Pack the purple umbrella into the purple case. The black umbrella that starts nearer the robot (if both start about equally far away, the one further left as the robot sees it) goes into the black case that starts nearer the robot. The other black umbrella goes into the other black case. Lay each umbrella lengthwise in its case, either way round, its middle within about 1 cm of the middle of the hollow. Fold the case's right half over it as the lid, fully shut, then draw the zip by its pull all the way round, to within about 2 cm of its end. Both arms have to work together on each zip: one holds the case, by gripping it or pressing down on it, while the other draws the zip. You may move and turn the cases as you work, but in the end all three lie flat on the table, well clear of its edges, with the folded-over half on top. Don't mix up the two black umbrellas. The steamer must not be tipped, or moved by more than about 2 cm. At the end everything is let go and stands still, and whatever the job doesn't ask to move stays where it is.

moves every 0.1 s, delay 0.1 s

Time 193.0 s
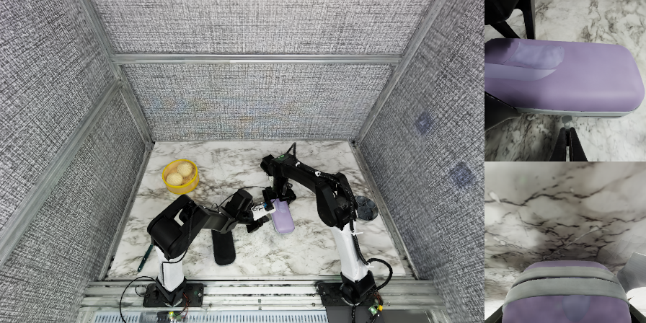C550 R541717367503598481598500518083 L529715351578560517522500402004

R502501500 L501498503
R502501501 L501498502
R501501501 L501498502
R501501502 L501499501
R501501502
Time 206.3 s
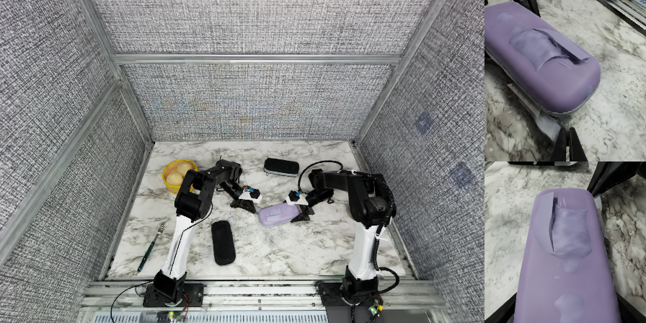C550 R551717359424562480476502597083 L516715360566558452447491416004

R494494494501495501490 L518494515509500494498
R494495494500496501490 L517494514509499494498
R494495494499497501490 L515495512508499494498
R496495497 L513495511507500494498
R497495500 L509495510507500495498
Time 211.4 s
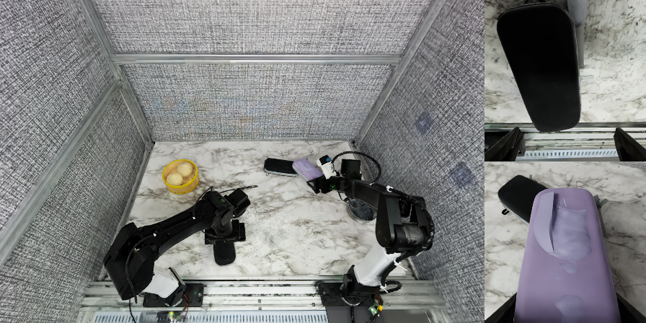C550 R584704394462568562589511544083 L488699323506600497599494510090

R521483528513513493490 L486498502504494504500
R520483527513511493490 L487498501503496503500
R519483527513511492490 L487498501503497503500
R518483526513510493490 L489498501502498503500
R516482524513508493490 L492499501
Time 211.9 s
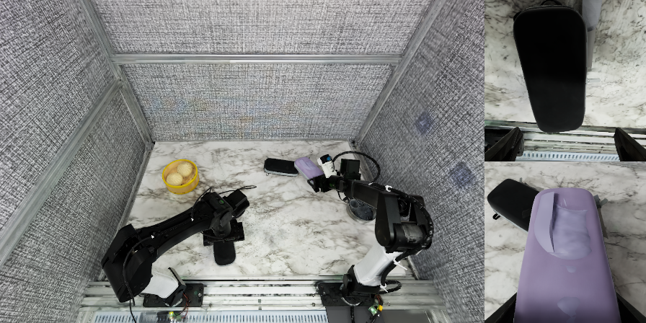C550 R586704395466568565592509539083 L485698323504600499599496514090

R513482521512506494490 L496500501
R509483518511504495490
R505484515510502497490
R502485512509500499490
R500488509507499500490
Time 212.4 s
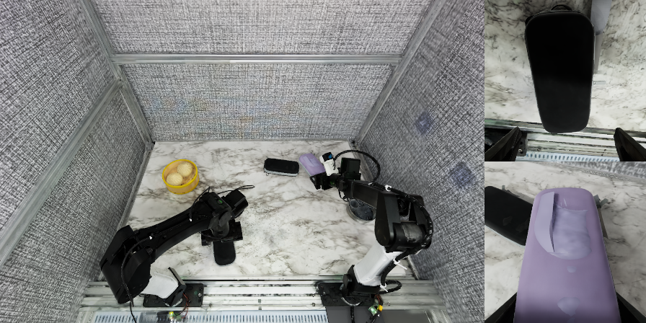C550 R590702400474565571594501534083 L484698323503600500599498514090

R499491506505499500490
R499495502
R499497500
hold
hold
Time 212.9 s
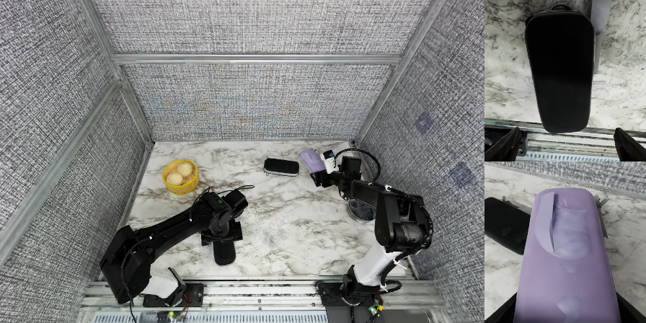C550 R590700401474562574594500534083 L484698323503600500599498514090

hold
hold
hold
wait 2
R516506515500517500490 L499500497501497501500
R533512531502535500490 L497499495501494502500
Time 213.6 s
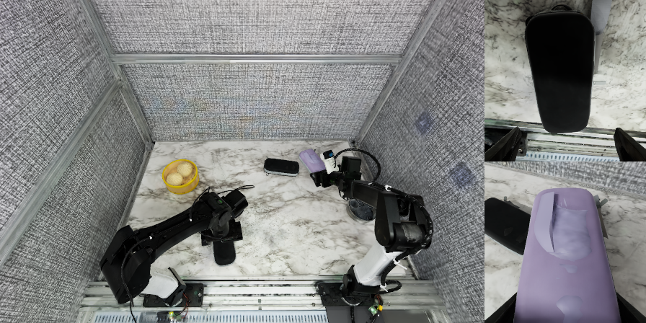C550 R591700402477562575596500529083 L484698323502600500599498516090

R532519541502537500490 L497500495501494502500
R526523545503533500490 L497500496501496502500
R518520535504523500490 L497500497
R513515526505516499490 L498500498
R511512516505510499490 L498500498
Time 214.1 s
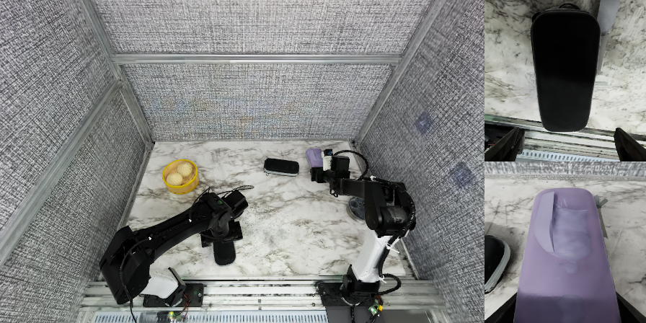C550 R596711412497564577600501503083 L484698323502600500598498520090

R509512513504507498490 L498500498
R508516509502506498490 L498500498
R507520505500505498490
R507516503500505498490
R506510503501505498490
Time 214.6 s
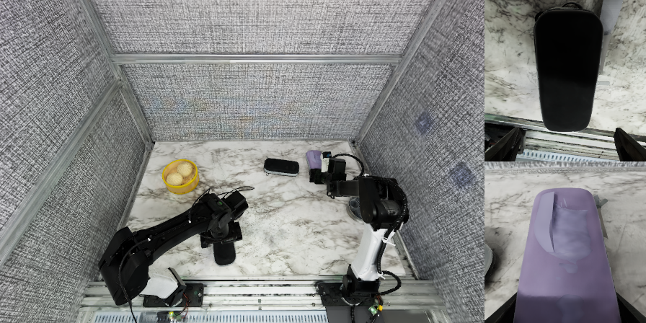C550 R596717413498563577600501501083 L483698322501600501598499520090

R506505503501504498490
R506506502501504498490
R506507501500504498514
R506508501500504498510
R505508500499504498508
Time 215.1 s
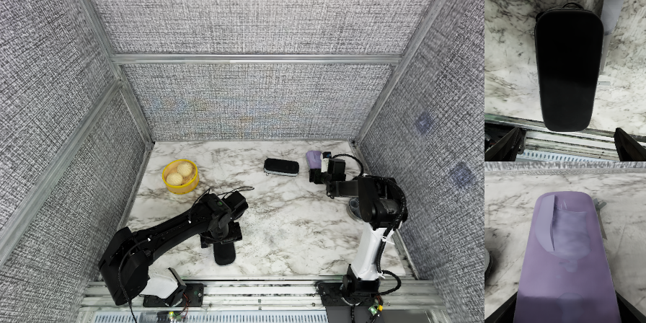C550 R597714416500558581600500499091 L483698322501600501598499520090

R503515495495503499500
R501519492493502499500
R501518492493501500500
R501508483493500500500
R501499476494500500500
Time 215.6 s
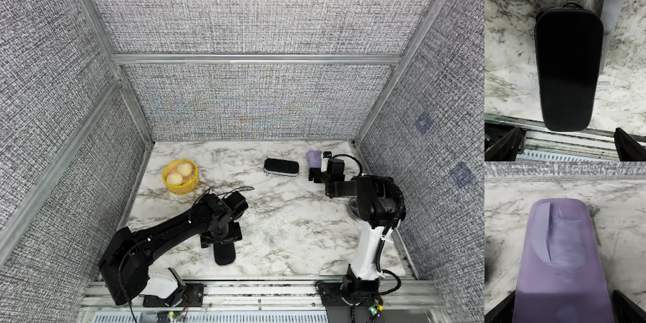C550 R598717414503561579600499497091 L483698322501600501598499520090

R500491469495500500500
R500479468
R500474470498500500500
R499477468496499500500
R499470469497499500500
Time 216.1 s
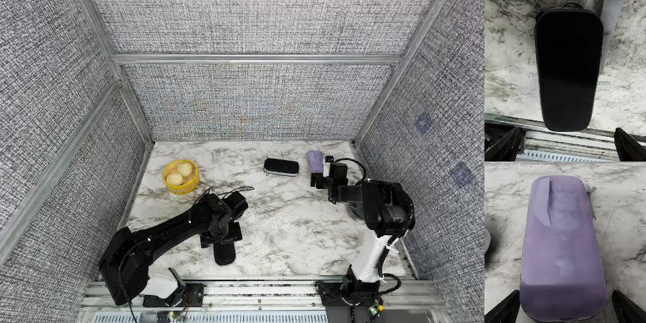C550 R598712403503565576600499497091 L483698322501600501598499520090

R499460469499499500500
R499456477503499500500
R499458483505499500500
R499477488
R499494489
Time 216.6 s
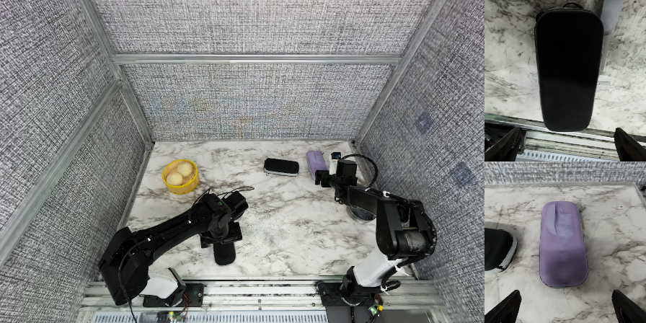C550 R598698399503561579600499497091 L483698322501600501598499520090

R499501490
R499500491
R499499492
R499498493
R499496495
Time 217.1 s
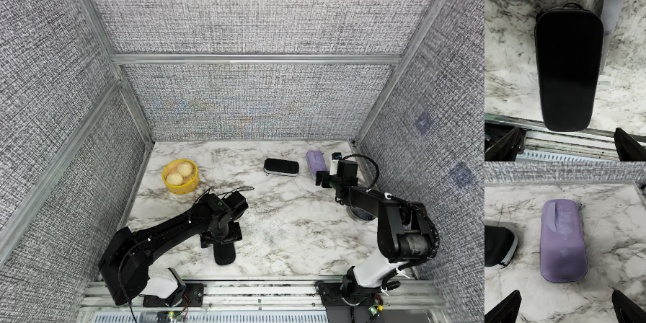C550 R598699397503563578600499497091 L483698322501600501598499520090

R499495498
R500496499
hold
hold
hold
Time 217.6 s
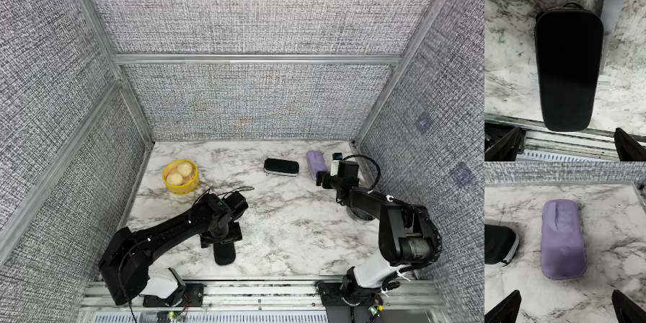C550 R598698396503562578600499497091 L483698322501600501598499520090

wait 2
L506511500502500498500
L512521500504501496500
L512528498503501496500
L512527499503501496500
L511524504504500496500
L510524505503499496500
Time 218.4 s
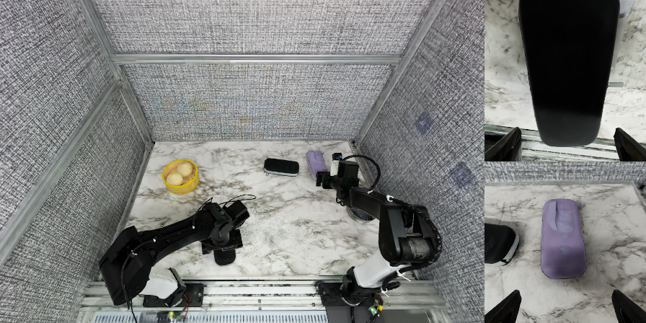C550 R598698396503562578600499497091 L484707319501600501599499517090

L508524506502499497500
L507525506
L504523503500499499500
L501521501499499501500
L501513502
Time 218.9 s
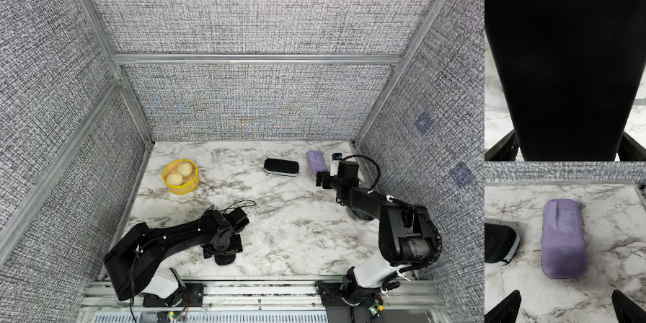C550 R598698396503562578600499497091 L484716318500600501599499517090

L503507503
L503504503
L503503503
L502503502500499499492
L502503502500499500492
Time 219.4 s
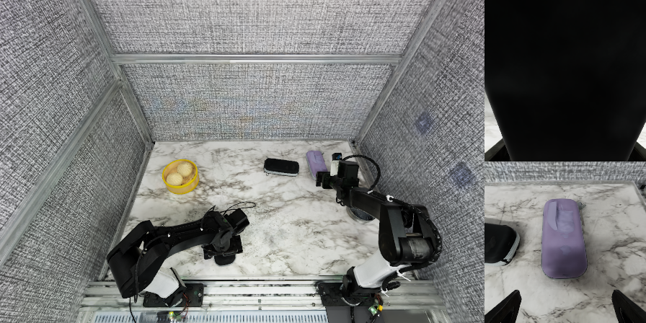C550 R598698396503562578600499497091 L484717319500600501599499517087

L502503501500499500484
L501502501500499500484
L500502501500499500484
L500502501500499500492
L501502500500500500492
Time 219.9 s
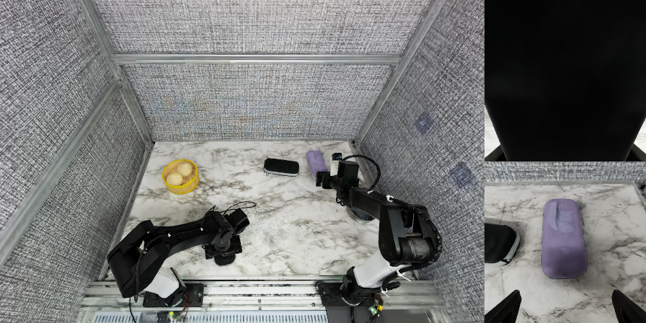C550 R598698396503562578600499497091 L484718319501600501598499518082

L501502500500500500492
L501502501
L500502501
L500502501
L501502500
L501502500
L501502500
L500502501
L500502501
L500502501
L501502500
L501502500
L501502500
L504490504500512500490
L507477507500524501490
L515476514500534501490
L522477519501540499490
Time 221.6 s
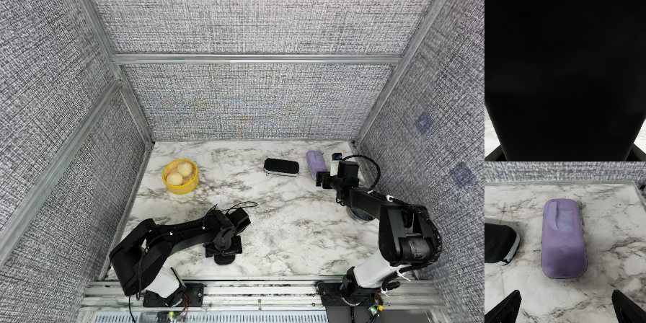C550 R598698396503562578600499497091 L487715321499600500600501499082

L525484523501543499490
L525488523501545500490
L526489524500546500490
L528488527501547499490
L529487529501546498490
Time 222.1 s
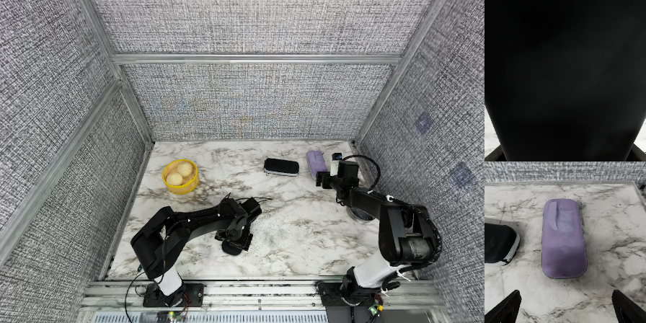C550 R598698396503562578600499497091 L496715329498600498590501455082

L529487530501545498490
L528487531501543498490
L527487530501542498490
L529487532502536497490
L532486534504531496490
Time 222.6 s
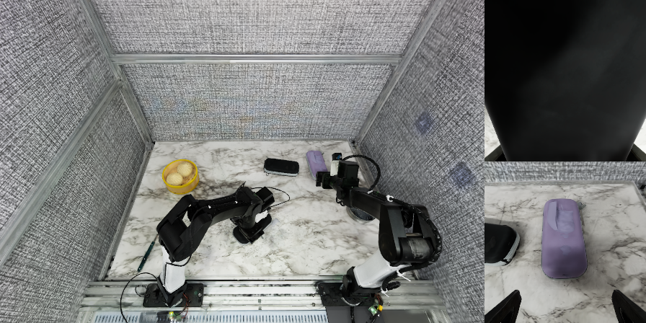C550 R598698396503562578600499497091 L508715339498600498558499419082

L527490529504523496490
L520494523504516496490
L510498514502510497490
L506500510502506497490
L505499509502504497490
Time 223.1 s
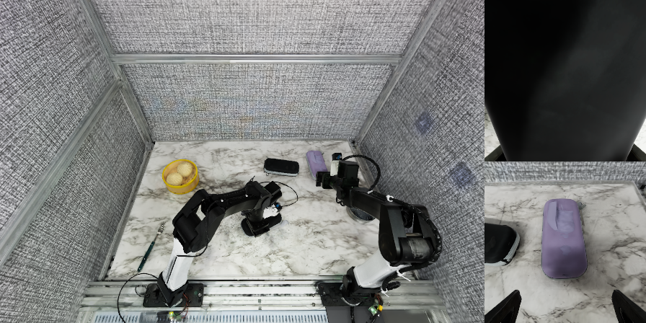C550 R598698396503562578600499497091 L514717345499600499542499409082

L503502506502503498490
L502501505501503498490
L502501504501502499490
L501501503
L501501503
L501501504501502499514
L501501504501502499511
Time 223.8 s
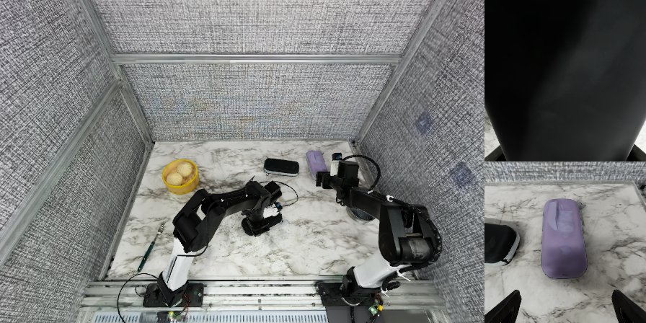C550 R598698396503562578600499497091 L515718346500600499542499409084

L501501503501502499509
L499499501
L498498500
L498497500
L495497497498500502500
